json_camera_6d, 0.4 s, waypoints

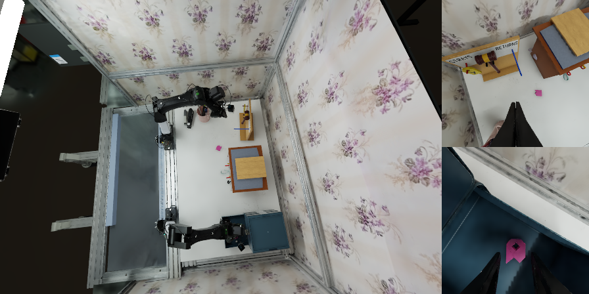R 90 568 1124, 32 61 72, -79 60 -16, 44. L 26 -190 1083, 58 39 71, -30 92 -26, 0. Camera 1279, 0 -27 -96
{"right": {"position": [0.090, 0.568, 1.124], "rotation": [0.531, 0.517, -0.671, -0.785, 0.598, -0.160], "gripper": 0.044}, "left": {"position": [0.026, -0.190, 1.083], "rotation": [0.754, 0.061, -0.654, -0.301, 0.917, -0.262], "gripper": 0.000}}

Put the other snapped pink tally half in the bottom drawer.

{"right": {"position": [0.085, 0.537, 1.055], "rotation": [0.551, 0.495, -0.672, -0.760, 0.630, -0.159], "gripper": 0.044}, "left": {"position": [0.026, -0.190, 1.083], "rotation": [0.754, 0.061, -0.654, -0.301, 0.917, -0.263], "gripper": 0.000}}
